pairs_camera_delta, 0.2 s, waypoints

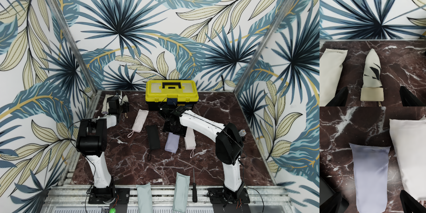R 90 156 892, 5 46 89, 97 20 -16, 87. L -263 -21 1023, -2 -38 93, 100 0 2, 77. Camera 881, 1 -62 -78

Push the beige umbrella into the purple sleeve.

R: rotation rx=+0.0 ry=-0.1 rz=+0.1 grip=+1 | L: position x=-5 y=+16 z=+10 rotation rx=-3.3 ry=-0.8 rz=-1.8 grip=+1
